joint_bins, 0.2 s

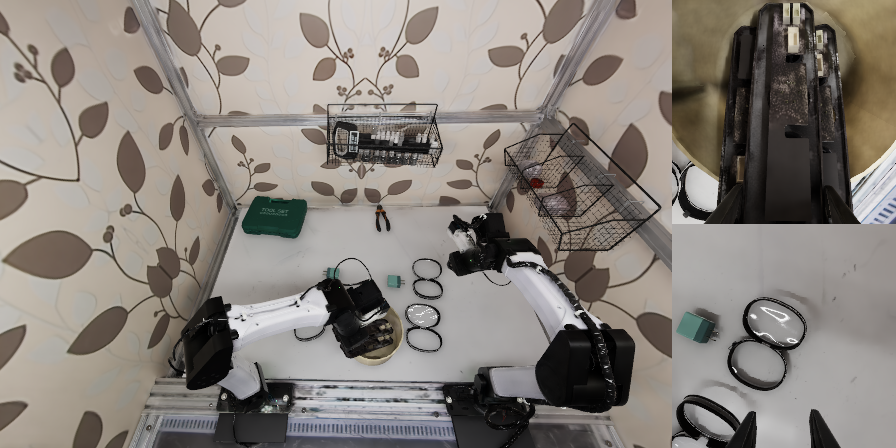R joints 0 79 64 -48 -7 -15, 325 -273 170, 45 15 -88, 29 -96 -1, 31. L joints -64 88 65 -59 0 -1, 135 39 117, 8 -14 -99, -89 -46 -1, 49. Camera -145 48 887, 66 4 -75, 1 -100 -4

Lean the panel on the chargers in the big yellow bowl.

128 128 128 128 128 128 83 127 128 129 128 127 127 111
